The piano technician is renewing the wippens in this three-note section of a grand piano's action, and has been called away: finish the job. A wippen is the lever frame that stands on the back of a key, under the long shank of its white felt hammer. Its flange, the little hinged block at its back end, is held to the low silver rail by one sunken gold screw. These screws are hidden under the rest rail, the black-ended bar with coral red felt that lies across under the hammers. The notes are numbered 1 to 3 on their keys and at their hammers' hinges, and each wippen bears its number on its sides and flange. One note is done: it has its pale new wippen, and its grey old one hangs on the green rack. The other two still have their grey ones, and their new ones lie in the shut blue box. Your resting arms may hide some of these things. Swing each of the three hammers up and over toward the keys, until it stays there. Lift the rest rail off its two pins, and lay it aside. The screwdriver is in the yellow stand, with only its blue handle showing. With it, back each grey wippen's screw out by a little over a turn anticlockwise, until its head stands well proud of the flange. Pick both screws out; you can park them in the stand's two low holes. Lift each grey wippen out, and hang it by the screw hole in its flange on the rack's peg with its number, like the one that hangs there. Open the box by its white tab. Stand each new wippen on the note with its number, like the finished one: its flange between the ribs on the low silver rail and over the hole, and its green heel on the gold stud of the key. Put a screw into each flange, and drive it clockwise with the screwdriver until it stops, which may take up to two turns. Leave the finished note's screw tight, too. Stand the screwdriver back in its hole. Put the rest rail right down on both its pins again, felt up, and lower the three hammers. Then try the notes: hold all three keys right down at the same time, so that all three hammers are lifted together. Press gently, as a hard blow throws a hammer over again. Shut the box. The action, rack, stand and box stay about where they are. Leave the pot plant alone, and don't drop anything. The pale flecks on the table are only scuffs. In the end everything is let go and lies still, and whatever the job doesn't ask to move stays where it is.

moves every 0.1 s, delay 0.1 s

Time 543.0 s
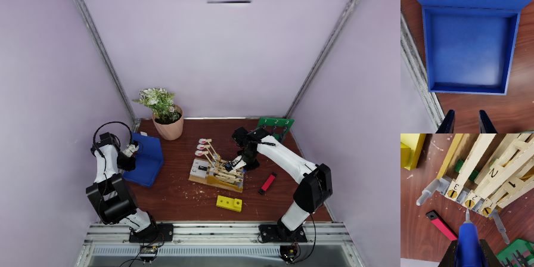C550 R556685347507600502467501594023 L410688351506598518596500470024

R493496501500497504490
R493496501500497504490
R493496501500498504490
R492496501500498504490
R493496501500498504490
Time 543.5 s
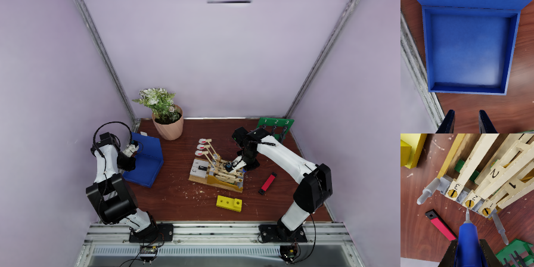C550 R556685347507600502465501594023 L410688351506598518596500470024

R493496501501499504490
R494496502501499503490
R496496502
R498497502
hold
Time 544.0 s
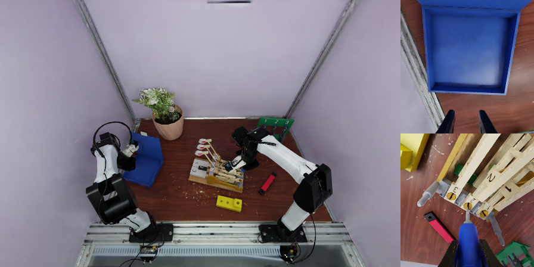C550 R555685347504600502464500593023 L410688351506598518596500470024

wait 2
R499500499500505500490
R498501499500510500490
R497501499500509500490
R497502499499507499490
R497502499499504499490
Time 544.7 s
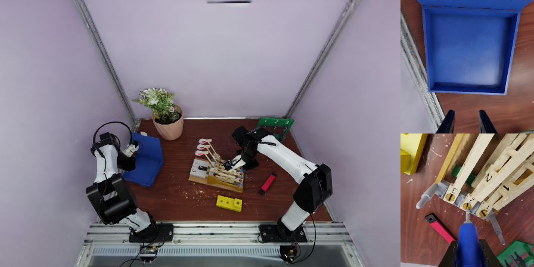C550 R554685348503600502468499595023 L410688351506598518596500470024

R498502499499503499490
R499504498
R499504498
R499504498
R500504498
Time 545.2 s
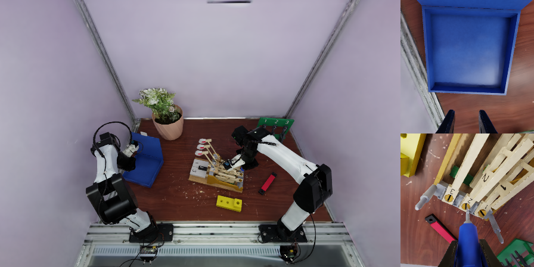C550 R554684348503600503470498595023 L410688351506598518596500470024

R500503498
R501502498
R501501498
hold
hold
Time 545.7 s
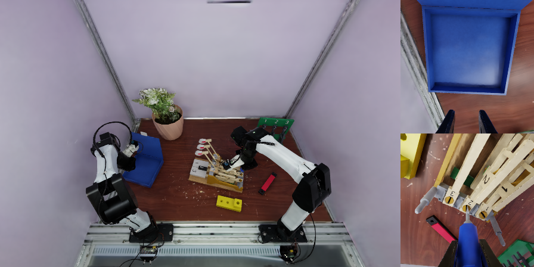C550 R553685347504600502472500596023 L410688351506598518596500470024

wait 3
R501502500
R502503501
R502504501499500499490
R502505502
R502506502
R502506502498500499490
R502504502
R502503502
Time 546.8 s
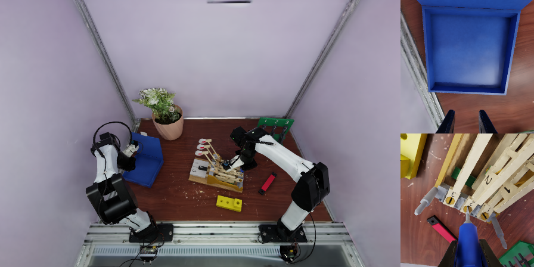C550 R553686347505600500472501596023 L410688351506598518596500470024

R502501502
R502500502
R502500502
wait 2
R500500501501522500490
R500500502502544500490
R499500502503564500490
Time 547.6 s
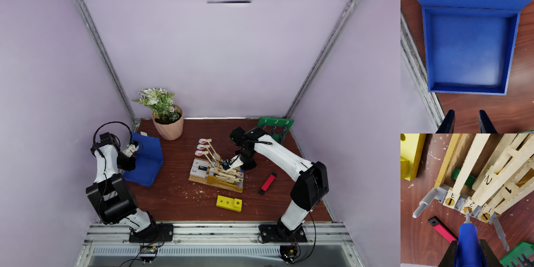C550 R553687347505600499479502598023 L410688351506598518596500470024

R499500503503574500490
R499500503503579500490
R500500504503581499490
R500500503503583499490
R500500503503583499490
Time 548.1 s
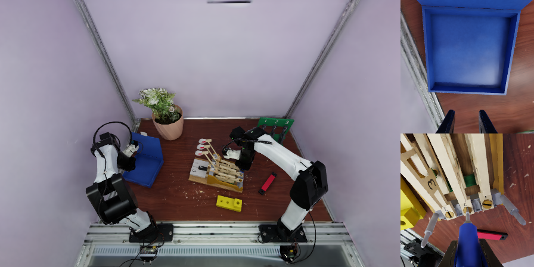C550 R553687348505600498559499581023 L410688351506598518596500470024

R501500503504583500490
R501500503504583500490
R502500503504584499490
R501500502504584499490
R501500502504584499490
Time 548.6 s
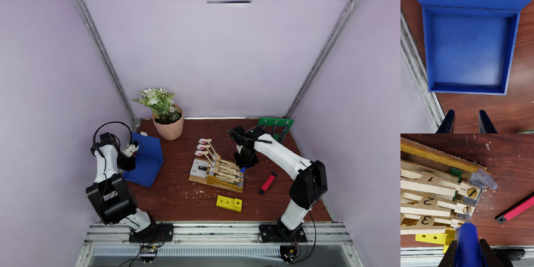C550 R554687348504600497600496497023 L410688351506598518596500470024

R501500502504584499490
R502500501504584499490
R502500501504584499490
R502500501503561499490
R503500500502539500490
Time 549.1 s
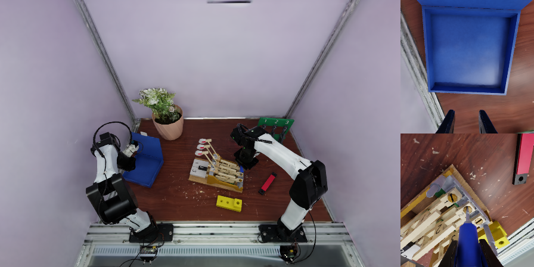C550 R553687348503600497555496417023 L410688351506598518596500470024

R503500500502521500490
R502500500502512500490
R502500500502507499490
R502500500502504499490
R502500500
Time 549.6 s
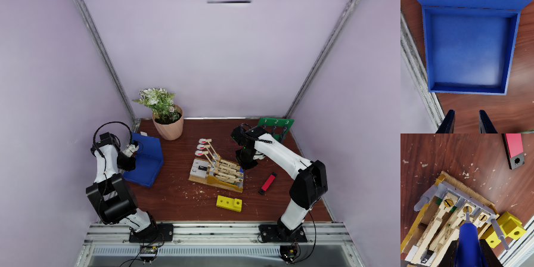C550 R553687348502600497533496406023 L410688351506598518596500470024

R502500500
R502500501
R502500501
R502500501
R502500501
R502500501
R503491499503498501490
R504482497506496503490
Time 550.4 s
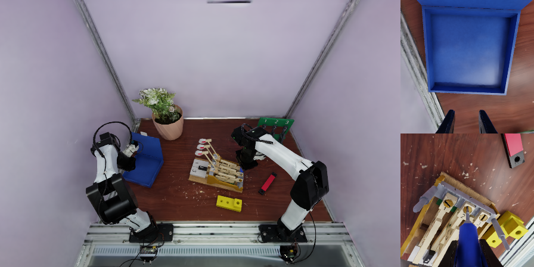C550 R554687348502600498531497405023 L410688351506598518596500470024

R503483497506496503490
R500485498504496503490
R497491499501474502490
R495496498498452501490
R494496497497434501490
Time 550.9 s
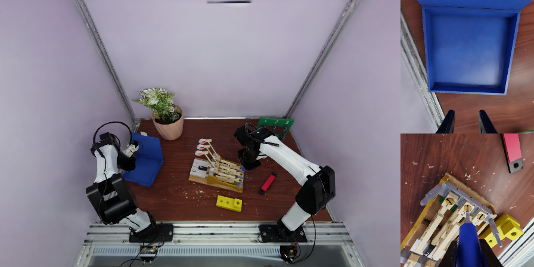C550 R555683347501600503542503409023 L410688351506598518596500470024

R493496496496425501490
R491495496496420501490
R490495497496418501490
R489496500496415501490
R489497500496413501490
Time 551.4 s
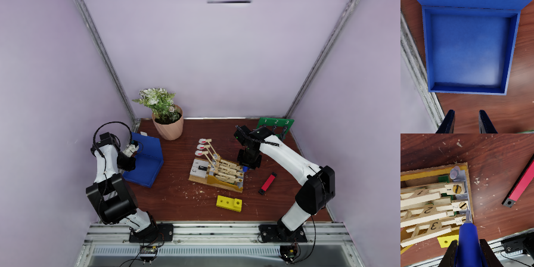C550 R556683346503600501596498472023 L410688351506598518596500470024

R489498501496414501490
R489498501497416501490
R489498501498417501490
R489498502499416501490
R489499502499415501490
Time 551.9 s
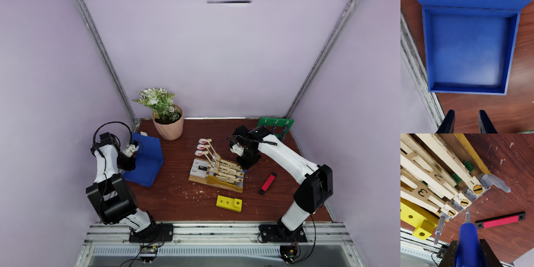C550 R556683346505600501577496564023 L410688351506598518596500470024

R490500502499415501490
R490500501499415501490
R491501499499415501490
R491501498498438502490
R492500499498461503490
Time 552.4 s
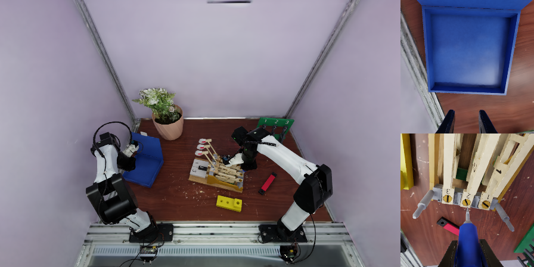C550 R556685347507600503492498600023 L410688351506598518596500470024

R492499500498479504490
R492500501498488504490
R492500500498493504490
R492500500498496504490
R492500499498497504490
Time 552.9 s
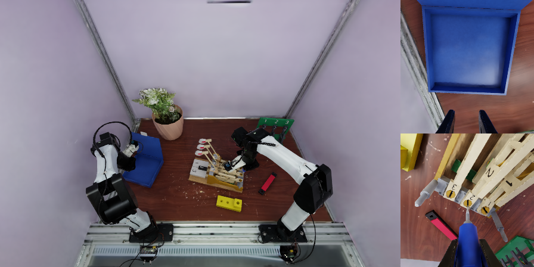C550 R556685347507600503469499595023 L410688351506598518596500470024

R492500499498497504490
R492500499498497504490
R492500499498498504490
R493500499498498504490
R493500499498499503490
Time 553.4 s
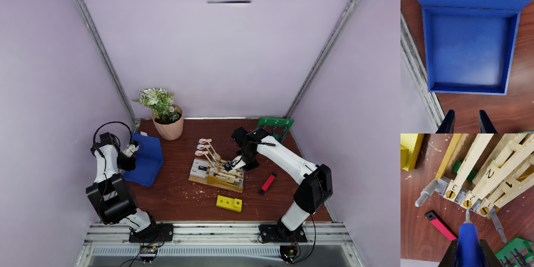C550 R555685347506600503468499595023 L410688351506598518596500470024

R495500500499499503490
R496500501
R498499502
R499499501
hold
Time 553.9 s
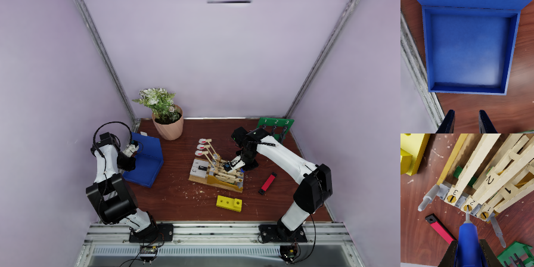C550 R554685347504600502466500594023 L409688351506598518596500470024

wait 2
R500501501500501499490
R500503502499501499490
R500504502
R501505501498501498490
R501505500
R501505500
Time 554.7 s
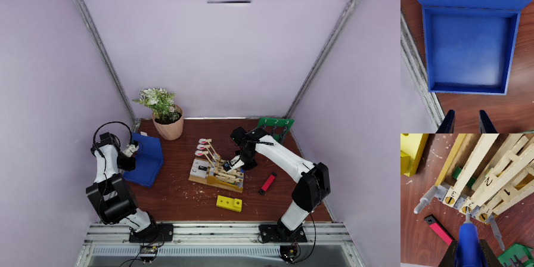C550 R553686348504600501466501594023 L409688351506598518596500470024

R501504500
R501504500
R501504500
R501504500
R501504500
R501504500
R501503500
R501503500
R501503500
R501503500
R501503500
R501503500
R501503499
R502503499
R503502499
R503502499
R503502498
R503502497
R503502496
R503503497
R502504498498500499490
R502504498
R502504498
R502504498
R502504498
R502503498
R502504498
R502504498
R502504498
R502503498
R502503498
R502504498
R502504498
R502504498
R503500497500500499490
R503496496501500500490
R503496496
R503496496
R503496496
R503496497
R503496497
R504497497
R503497497
R503497497
R502497497
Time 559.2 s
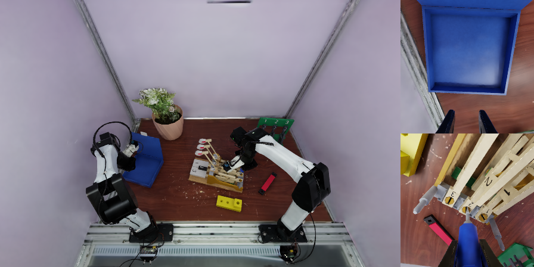C550 R553686348504600501466500594023 L409688351506598518596500470024

R502497497
R501497498
R500496499
R500496499
R500496499
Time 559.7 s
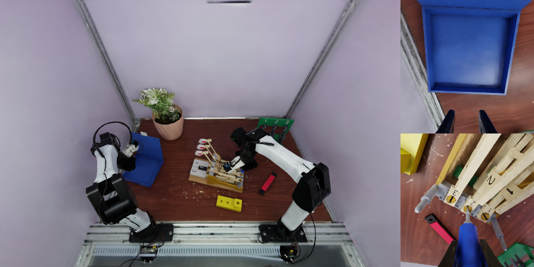C550 R554686347505600501466501594023 L409688351506598518596500470024

R499497500
R499498501
R498499502
R498499502
R498499502
R498499502
R498499502
R498499502
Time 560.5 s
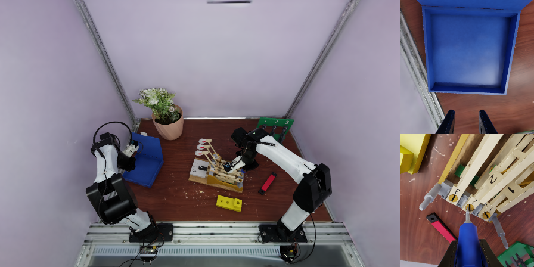C550 R554686347505600501466501594023 L409688351506598518596500470024

R499500501
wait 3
R498501501500498501490
R497502501500496500490
R497502501500493500490
R497502501499492500490
R498503502499493500490
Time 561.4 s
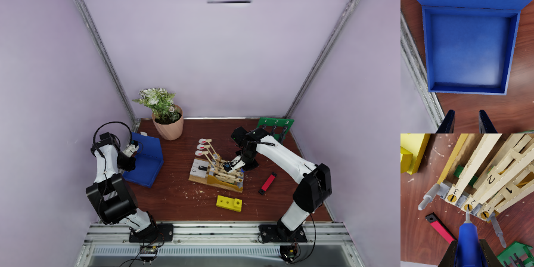C550 R554685347504600501465500594023 L409688351506598518596500470024

R498503502499495500490
R498503502499496500490
R498503502499497499490
R498503502499497499490
R499504501499497499490
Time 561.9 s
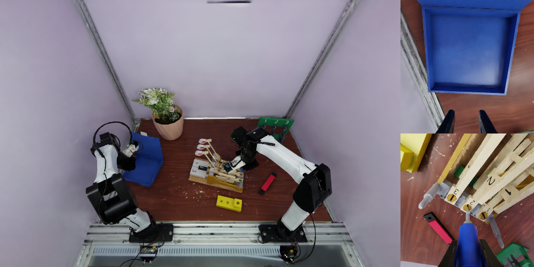C550 R554685347504600502462500593023 L409688351506598518596500470024

R500505500
R500504500
R500504500
R500502499
hold
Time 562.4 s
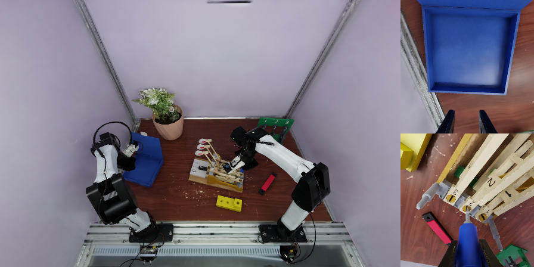C550 R553686348504600501460501592023 L409688351506598518596500470024

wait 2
R500501499
R501502499
R500504499499500499490
R501505499
R501505499
R501505499
R501505499
R501505499
R501505498
R501504498
R501504499
R501504499
R501504499
R501504499
R501503499
R501503499
R501503499
R501503499
R501503499
R502500498
R502497497500501500490
R502497497
R502498497
R502498497
R502498497
R502498497
R502498497
R502498497
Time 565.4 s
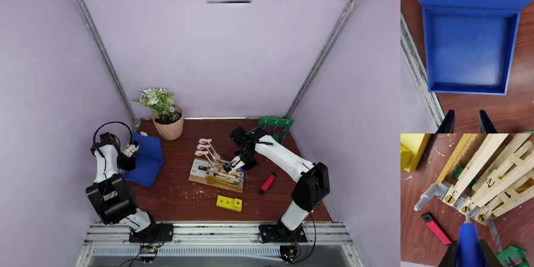C550 R553686348504600501460501592023 L409688351506598518596500470024

R502498497
R502498497
R502498497
R502498498
R502498498
R502498498
R502498498
R501498498
R500497500
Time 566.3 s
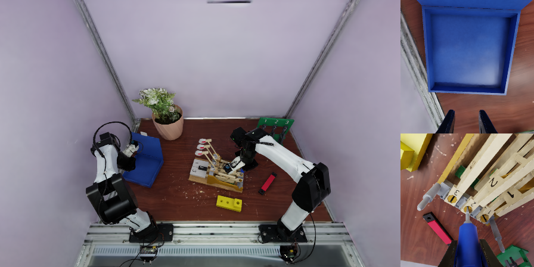C550 R554686347505600500460501592023 L409688351506598518596500470024

R500497500
R500497500
R500498500
R500498500
R499498500
R499498500
R499498500
R499498500
R499498501
hold
R498499503
R497499505
R496499506503500502490
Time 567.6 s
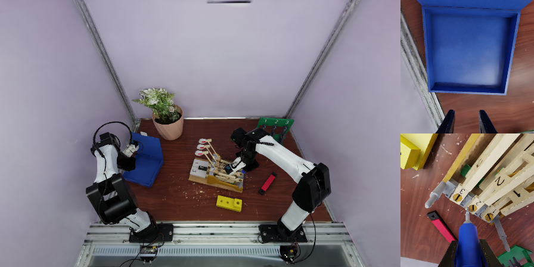C550 R555686345506600498460504592023 L410688351506598518596500470024

R496499506503500502490
R496498506503500502490
R497497505503500502490
R498497504503500502490
R499498502
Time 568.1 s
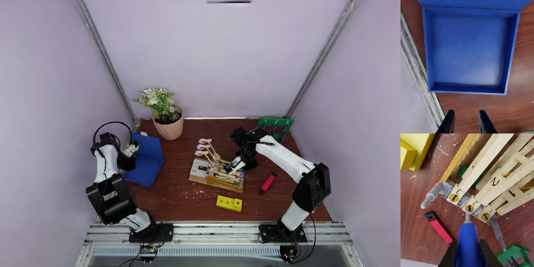C550 R554686347505600500460502592023 L410688351506598518596500470024

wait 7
R501501499
R501502499
R501502499
R501502499
hold
hold
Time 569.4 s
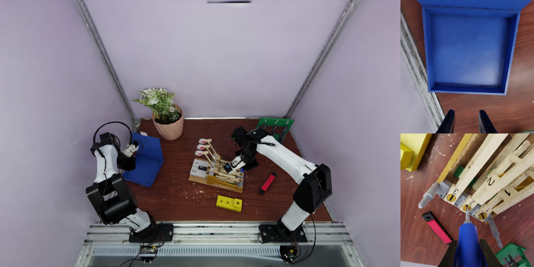C550 R554685347504600502460500592023 L410688351506598518596500470024

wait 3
R500502500499499499490
R499504501
R499506502498500499490
R499508502497500498490
R499508502497500498490
R499508502497500498490
R499507502497500498490
R499507502
R499505501
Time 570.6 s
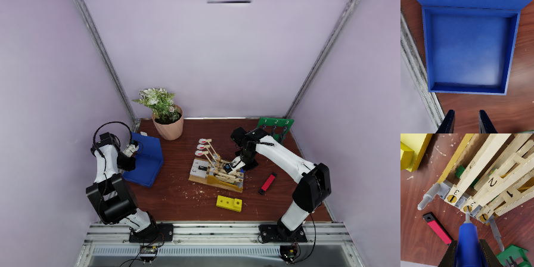C550 R554686347505600500460501592023 L410688351506598518596500470024

hold
hold
hold
hold
hold
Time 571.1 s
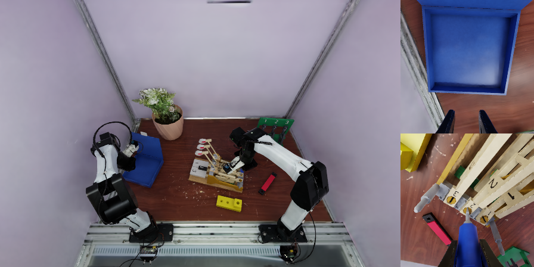C550 R553687347505600499460503592023 L410688351506598518596500470024

hold
R500500501501514500490
R501500501501528500490
R501500502501540500490
R501501502502546500490
R500501501502550500490
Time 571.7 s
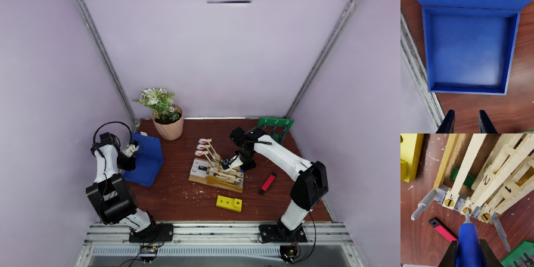C550 R553687348506600499482502598023 L410688351506598518596500470024

R500501501502551500490
R500501501502552499490
R500501502502553499490
R500501501501539499490
R500501501501525500490
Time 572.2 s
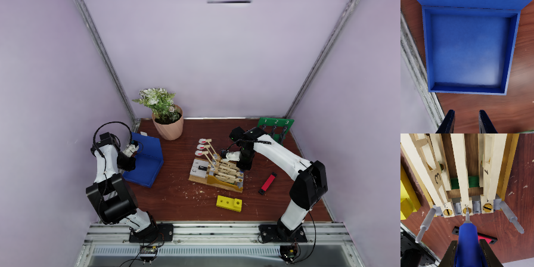C550 R553687348506600498539499592023 L410688351506598518596500470024

R500501500500513500490
R500501500500508500490
R500501500500506500490
R500501500500505500490
R500501500500503500490
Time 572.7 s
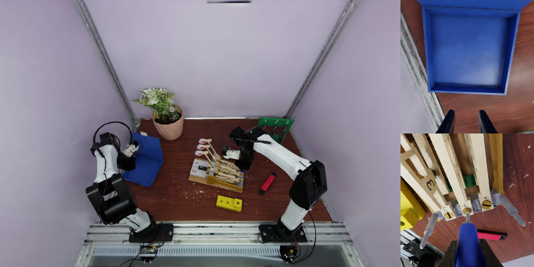C550 R553687348506600498551499586023 L410688351506598518596500470024

hold
hold
hold
R500501500500492500490
R500500499499484501490
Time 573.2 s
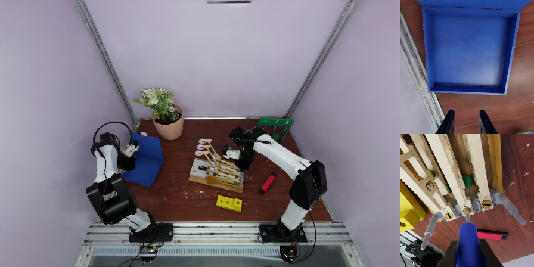C550 R553687348506600498553499585023 L410688351506598518596500470024

R501490497503484502490
R502480495506487504490
R502481495506490504490
R502482495506492504490
R502488496504493502490
